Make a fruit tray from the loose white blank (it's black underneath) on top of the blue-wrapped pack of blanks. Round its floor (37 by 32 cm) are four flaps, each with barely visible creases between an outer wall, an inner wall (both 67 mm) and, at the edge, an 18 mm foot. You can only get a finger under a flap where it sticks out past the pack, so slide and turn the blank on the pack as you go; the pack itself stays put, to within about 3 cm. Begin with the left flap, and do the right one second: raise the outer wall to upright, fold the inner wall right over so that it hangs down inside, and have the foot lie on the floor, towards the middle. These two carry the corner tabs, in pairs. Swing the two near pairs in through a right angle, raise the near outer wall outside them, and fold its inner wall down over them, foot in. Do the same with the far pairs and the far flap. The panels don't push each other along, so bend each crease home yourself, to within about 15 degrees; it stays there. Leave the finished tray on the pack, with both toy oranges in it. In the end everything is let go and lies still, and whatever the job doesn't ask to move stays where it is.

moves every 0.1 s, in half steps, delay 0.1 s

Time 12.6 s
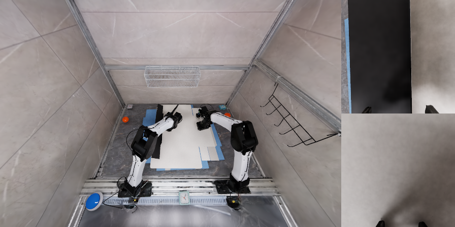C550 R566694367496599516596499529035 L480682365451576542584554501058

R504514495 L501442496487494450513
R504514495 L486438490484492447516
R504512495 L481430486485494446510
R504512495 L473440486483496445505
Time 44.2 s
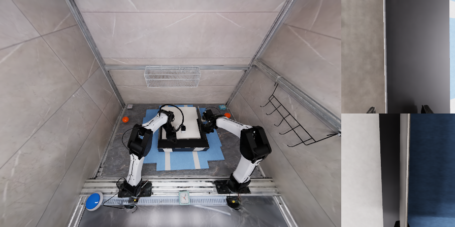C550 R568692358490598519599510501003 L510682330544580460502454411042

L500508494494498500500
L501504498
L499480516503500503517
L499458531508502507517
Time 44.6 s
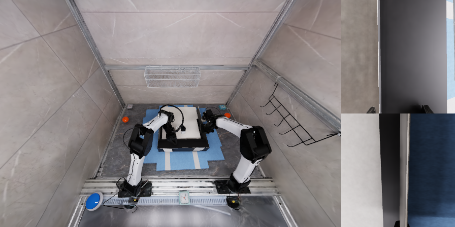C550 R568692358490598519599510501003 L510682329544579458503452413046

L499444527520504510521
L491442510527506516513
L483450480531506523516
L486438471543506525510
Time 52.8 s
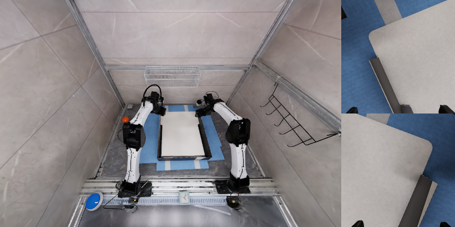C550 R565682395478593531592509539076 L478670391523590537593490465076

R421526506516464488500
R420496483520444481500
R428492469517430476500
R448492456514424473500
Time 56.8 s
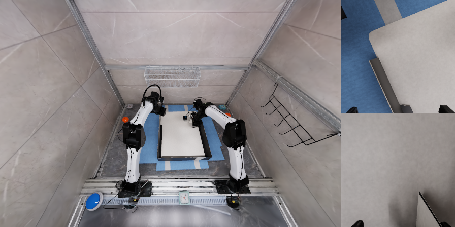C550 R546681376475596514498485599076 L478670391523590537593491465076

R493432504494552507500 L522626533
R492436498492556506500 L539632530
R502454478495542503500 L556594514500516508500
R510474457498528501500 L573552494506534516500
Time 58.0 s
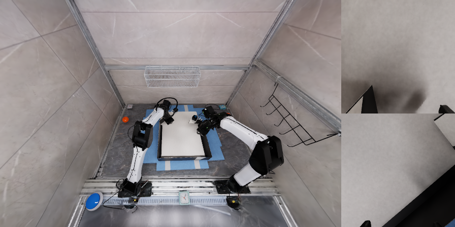C550 R558671346479595525572497569059 L496689385523593528549513414076

R535470435516584523495 L503490411498586520500
R538472434516584523500 L499496410497588518500
R540478433514584523500 L498498429495564511500
R543486431513586520500 L500498448494542507500
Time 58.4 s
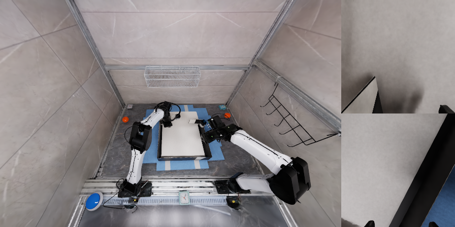C550 R564670331482592535592503538054 L496688376523595520513518402076

R541504437511572518500 L506496466496524501500
R542520441511558514500 L507498469494514498500
R537522459508544509500 L507496469492510498500
R528514475509532505500 L506496471492506498500
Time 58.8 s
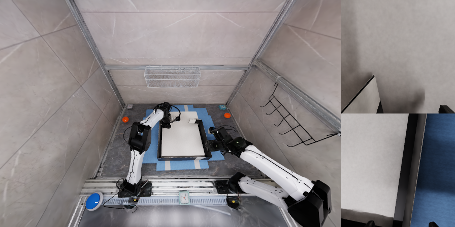C550 R570674318487591539599509511054 L495688374522596519504518402076

R516498496512522503500 L507494477494504498500
R511494505512514501500 L505496483494502498500
R507488510510510501500 L501500490
R505488512511508499500 L499502496
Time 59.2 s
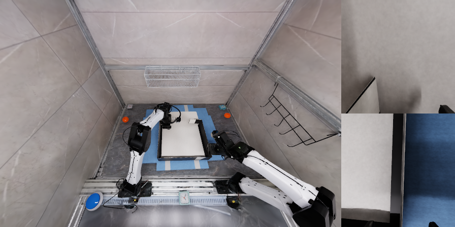C550 R571675316489591540599510504054 L497687372524596516502516401076

R505488512511506499500
R505488512511506499500
R503488511510504501500 L497502503
R502490509508502500500 L499502504
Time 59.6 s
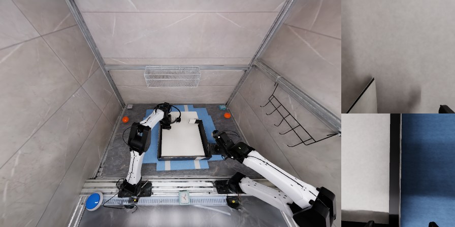C550 R572674317490590543599510502054 L496687371524596515502515401076

R498496506 L499502504
L499502504
L499500504
L499502504
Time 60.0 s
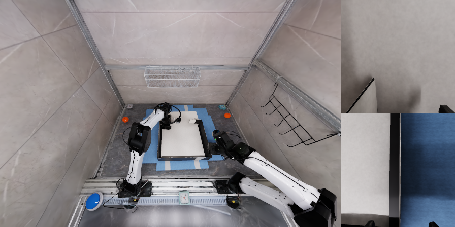C550 R572673318490589545599510502054 L496687371524596515502515401076

L499502504
L499500504
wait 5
R496542499500500500495 L503470518501492498500
R492584500500500500495 L505440533501484496500
R490598499498500499486 L509426532500470494500
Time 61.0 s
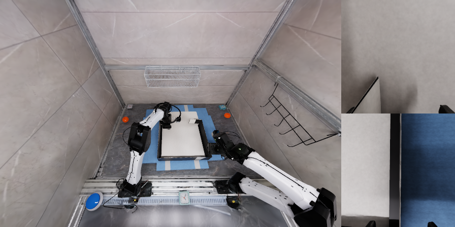C550 R572680316491589544600509503050 L498680375526595519504519402076

R487580509503502503489 L507442512492458493500
R483530522510502507460 L504466493483450495500
R486506519510502507461 L503474490481444494500
R493500508504500501481 L471494485476448489500
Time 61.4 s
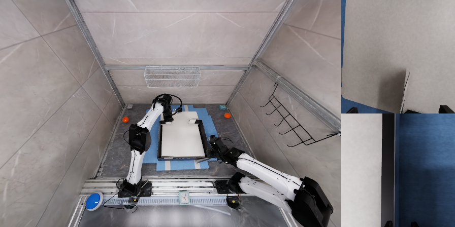C550 R570689317490589544599510503003 L499666379528592527526520405076

R499502504 L438514476471452483500
R499502504 L411526470469458478492
R499502504 L396506472474458474492
R499486504 L404482480484460468492
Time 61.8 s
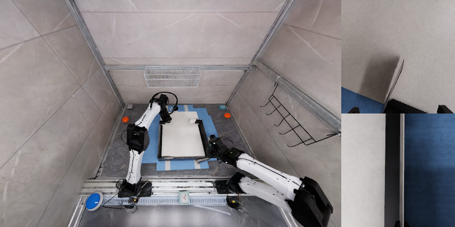C550 R570689317490589544599510503003 L487671375528594518547503412068

R499470504 L418472480489464466500
R504468530500484500498 L428476481490468464494
R509466557500468500498 L428486481485468464495
R508472581500452500498 L425492480485468464494
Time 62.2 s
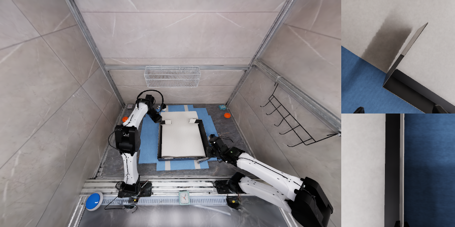C550 R572688320489590543599509505003 L472668373538591519563489423061

R497476591502440501498 L423492478483468464500
R479476594503432503498 L425492472483470464494
R467478591503426505498 L425490472483470464495
R460478588502422507498 L428498467481470463493
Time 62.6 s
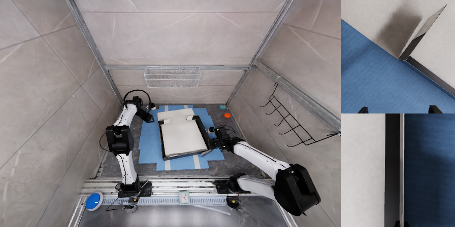C550 R575687334484591537597507524003 L456669372548585520574474438054

R456480587502422507498 L429504465480470463500
R450480586502424507498 L433516466480470463494
R447482582502426507498 L435526466478470462500
R440484576500428506498 L439544468476470460494
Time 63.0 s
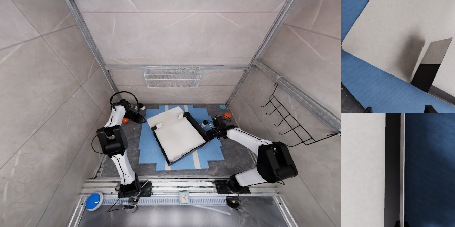C550 R569686351472591531584508554003 L442669369556579525578460453046

R437486573500430506498 L440558470474470459500
R428488569498432508498 L442572471471470458494
R422490567496432507498 L444574471471470458495
R412500558494434507498 L445570474472468459493
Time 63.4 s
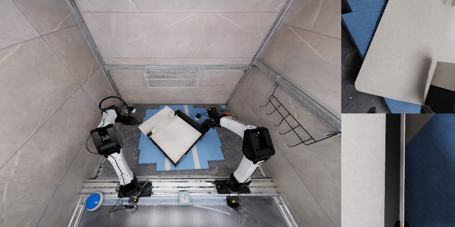C550 R562685366466591525568506573003 L430675366562573528578446468039

R403512547492434506498 L445566474475468457500
R409520528490440505498 L469546478480478467500
R417522520488446505498 L494530484486488475500
R441516504488458505498 L514510489490496483500
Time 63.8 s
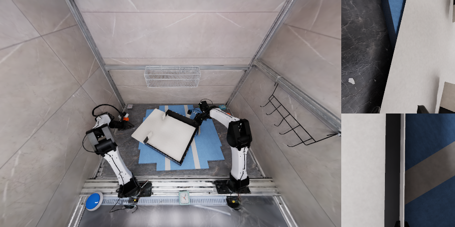C550 R547689380460591515544505590003 L418684363567567532573433487034

R456508493488466505498 L523502494494498486500
R475506478488476505498 L521524493493500488500
R483506474488482507498 L519546493493500488500
R487506471488486507498 L517566490493500490500
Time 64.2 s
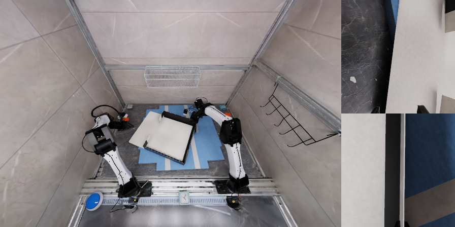C550 R543689383459591512536504593003 L419684364569565533572431487034

R486504475488488507498 L513582491492500491500
R488504476488488507498 L510564495495500494500
R488504476490490507498 L509542498
R490504478490492505498 L509522498
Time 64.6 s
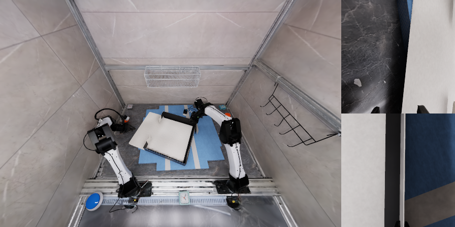C550 R542689382458590509533506594003 L420692363570565531570430488034

R490504483492494506498 L509516496
R493504488494496505498 L510516495497500495500
R494504492 L510516493495500494500
R497504497 L510514495495500494500
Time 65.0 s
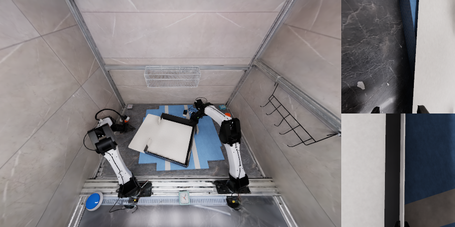C550 R541689380457590506530508595003 L420693363570564532570430488034

R499506498 L507510496
R498506499 L505508497
R498504499 L503504497
R498504499
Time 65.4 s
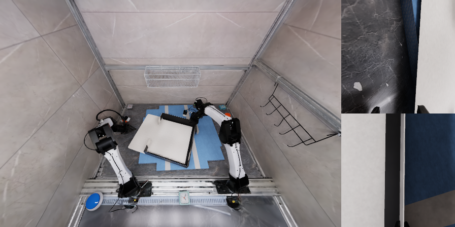C550 R541689380456590506530508595003 L421695363571564531569428489034

R498504499
R498504499
R498504499
R498504499 L512500501500504500500
R498504499 L524500503500508500500
R498504499 L536502506500510500500
R498504499 L542502506500512500500
R498504499 L542504506500512500500
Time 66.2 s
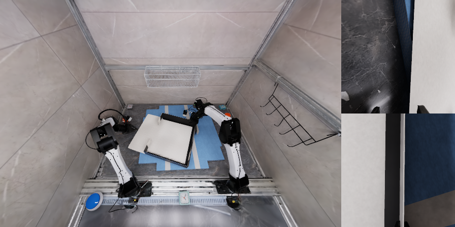C550 R541689380456590505530509595003 L426695363572563527568428486034

R498504499 L538504505500510500500
R498504499 L536504506502510501500
R498504499 L536504506502510501500
R498504499 L526484505502506501500
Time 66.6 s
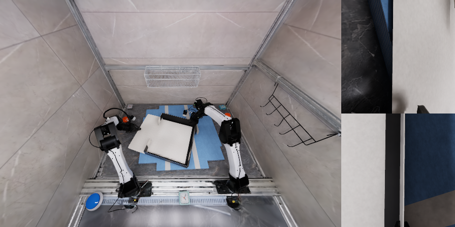C550 R541689380456590505530509595003 L432695364574563523567428483034

R498504499 L518464501
R498504499 L511446499502498501493
R498504499 L507430496502498501493
R498504499 L505420497504498501484
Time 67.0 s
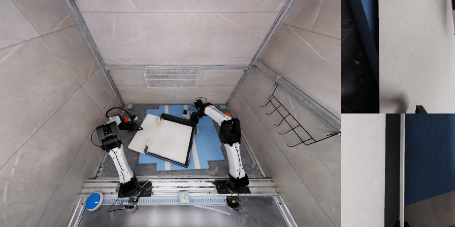C550 R541689380456590505530509595003 L435694364575563521566427483028

R498504499 L502416499504500501487
R500504500 L499428502506500502493
R500504500 L499442504505500504500
R500504500 L499452502507500504500
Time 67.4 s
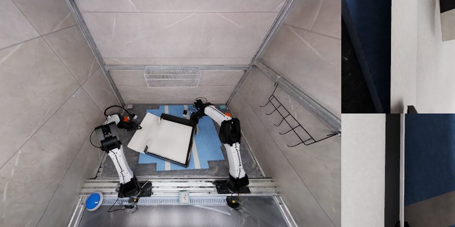C550 R541689380456590505529509595003 L436689364575563521566427484015

R500504500 L499454504507500504500
R500504500 L498454506509500505500
R500504500 L498454506509500505500
R500504500 L498460506507500504500
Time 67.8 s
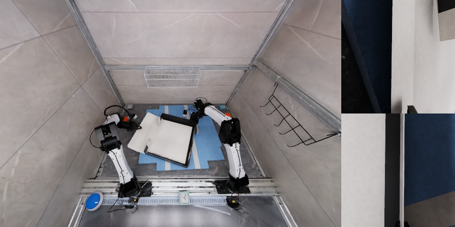C550 R541689380456590505529509595003 L436687364575563521566427483015

R500504500 L498474506505500504500
R500504500 L497492503
R500504500 L499506498
R500504500 L499508498
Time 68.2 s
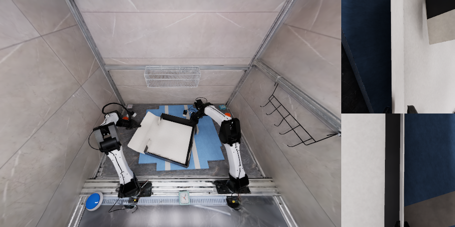C550 R541689380456590505529509595003 L436682364574563523567428481015

R500504500 L498508499
R500504500 L498508499
R500504500 L498508499
R500504500 L498508499
R500504500 L498508499
L498506499
L498506499
R500504500 L498506499
R500504500 L500506500
R500504500 L498506499
R500504500 L498506499
L500506500
L500506500
R500504500 L498506499
R500504500 L502506499500502500500
L506506500
L506502500500504500485
L506502500500502500485
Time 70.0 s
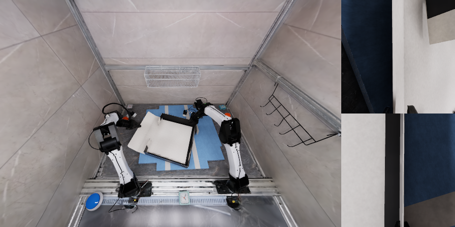C550 R541689380456589505529509595003 L436683364574563523567428481004

L506502500
L504502499
L504502501
L504502501
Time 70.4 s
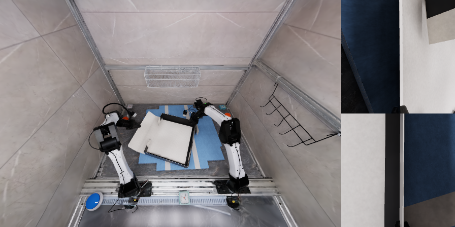C550 R541689380456589505530509595003 L436683364574563523567428481000

L513484498504500516500
L523468494510498530500
L534452489514498544500
L542442485515500550500
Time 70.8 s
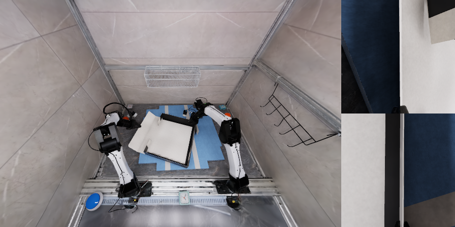C550 R541689380455589505530510595003 L439681364568569525573435479001

L541446487516498553500
L532454489517498555500
R502504499 L534458485519496556500
R502504499 L538458484519496557500
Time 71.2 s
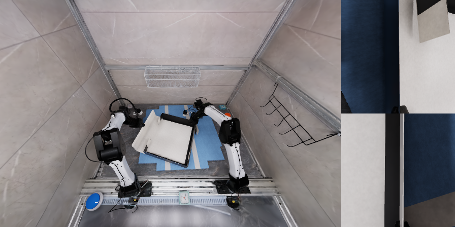C550 R541689380455589505530510595003 L448674361550582529586457474001

R502504499 L554458478519496557500
R502504499 L565456475519496557500
R502504499 L572468469519496556500
R502504499 L572478469519496556500
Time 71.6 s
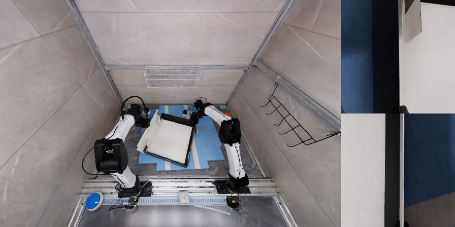C550 R541689380455589505531510595003 L461668358527590535594483471001

R502504499 L565496471519496556500
R502504499 L558508473519496556500
R502504499 L548524477521496556500
R502504499 L540532478522496554500
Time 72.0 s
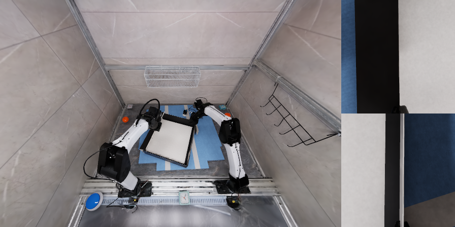C550 R541689380455589505531510595003 L475670353503591542595510471001

R502504499 L523542486522496554500
R502504499 L510554493519496556500
R502504499 L494562498519496556500
R502504499 L482562503519498557500
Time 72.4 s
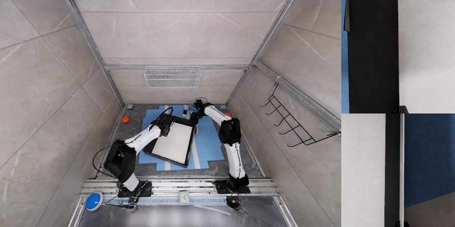C550 R541689380455589505531510595003 L482677351484586549590533472000

R502504499 L478538504515498542500
R502504499 L476514503511498526500
R502504499 L480498503508498515540
R502504499 L480492503505498510540
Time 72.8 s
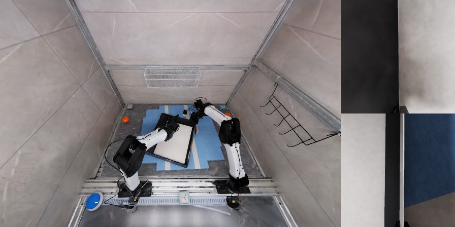C550 R541689380455589505530510595003 L481684351469579553583550474014

R502504499 L482492503506498508528
R502504499 L485492502506498508500
R502504499 L487494502505498506500
R502504499 L493490504506498502500
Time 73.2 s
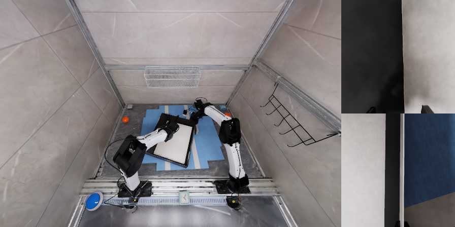C550 R541689380455589505530510595003 L479684350466578553581553474042

R502504499 L498490506
R502504499 L501492504
R502504499 L510474503498498487517
R502504499 L519456499491496474517
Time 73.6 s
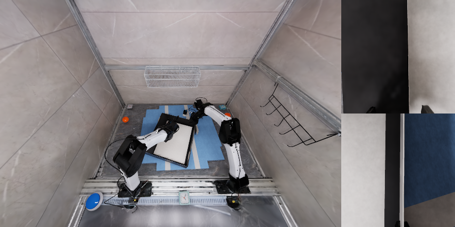C550 R541689380455589505530510595003 L479684351465577554580554475050

R502504499499500498520 L517440499483496466521
R502504499499500498520 L510430501479492457513
R504502501501500496515 L490436499473492457516
R510490507506502495500 L481446493465494456510
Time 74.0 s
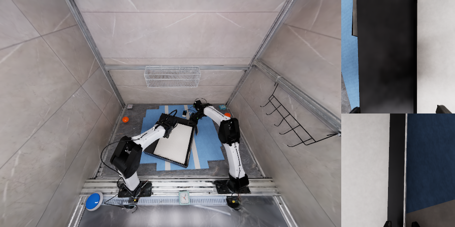C550 R540691379454589502529513595022 L479675353475584549588540475075

R510490509506502495500 L471468492460498457505
R510490507506502495500 L465482492458502457500
R501448511518502503511 L461498491458504457500
R492408514531502509511 L464504494458506457500
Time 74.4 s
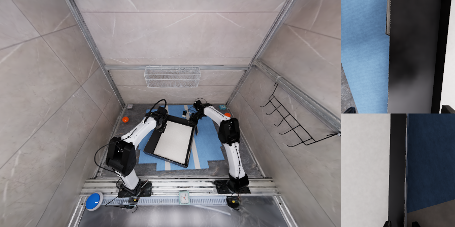C550 R540691378455589502529513595027 L469669355489593535595520477080

R482364520538502513506 L490538491467508463500
R472320533545502517500 L512568487473510469500
R481336524536526513507 L526590483480510475500
R496370505523550507507 L532598491486510477500
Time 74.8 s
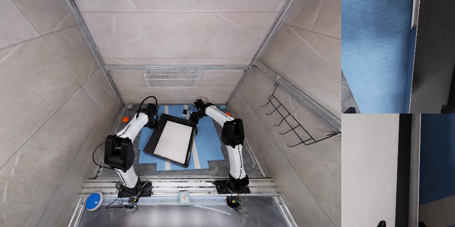C550 R538679379452587512529504596036 L464675354500597523597506475080

R515412486508568502510 L522586504493506481482
R521436485501578498507 L514572515498506485482
R525444493499584498510 L510544517502504486476
R526442495501588498507 L508526515501502488485
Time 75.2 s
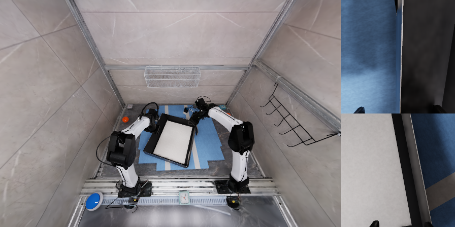C550 R540675371461590520556506583049 L465687353504598520596502473056

R529438492502590499511 L509516511501502490478
R530434490502590499507 L510512507498502491485
R532434491504592501510 L509514505496502491478
R534438485502592501507 L508514502496502491486
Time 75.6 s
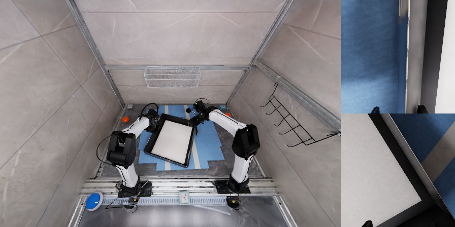C550 R543674366476593526583506556061 L465687355505598522596501472028

R538444478499592498510 L506514502496500493472
R539446474497592497507 L506514500494500492479
R539446472497592497510 L506514500494500492493
R539442472499592498507 L508514500494500492500
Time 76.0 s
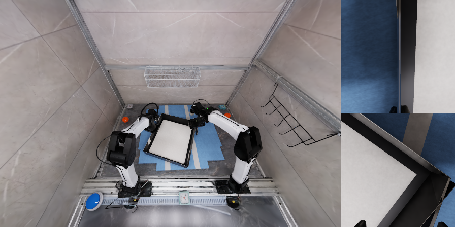C550 R547674360492597524598504519074 L465687355506597522596501472003

R539436474501592496510 L509514498495500494500
R536432475503590497507 L509514498495500494500
R529438486507568498500 L509514498495500494520
R522448496511546499500 L509514498495500494520
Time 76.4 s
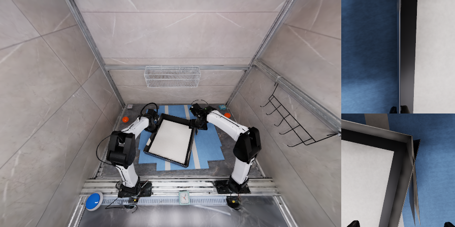C550 R551671354504598518598499482084 L465687355506597522596500472007

R515456504513528500500 L509512498495500494515
R509456513514518502500 L506502500
R506454516516512503500 L504494501
R505454518516510503500 L501492502
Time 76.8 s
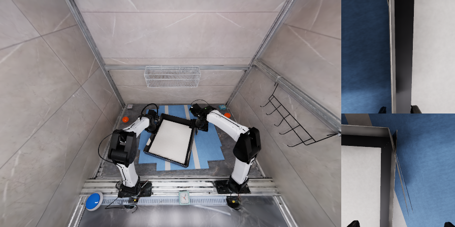C550 R552671353507598517596498473084 L466690355508598519596497471022

R504458516516506503500 L501452511502498501511
R504466509512504501500 L503412518502498501511
R503476505508502502500 L507378527502498501506
R501488504 L507370521
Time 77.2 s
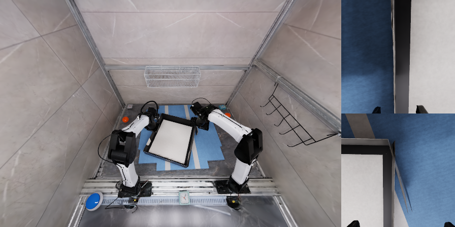C550 R553666354507597522595500470084 L467679360510597523596497472032

L457408512497492503500
R500504500 L407448511494484505500
R500504500 L365488507496474505500
R500504500 L348496514505470506500
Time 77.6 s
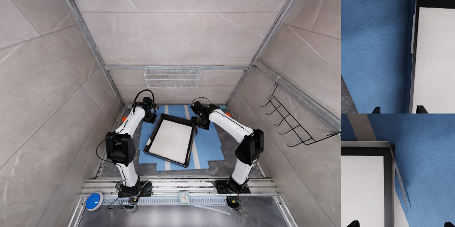C550 R553665355507597523595500470084 L460665365508596528598498478032

R500504500 L356496516515472506512
R500504500 L360496522521472506512
R500504500 L361492528525472507520
R500504500 L359482540531472507514
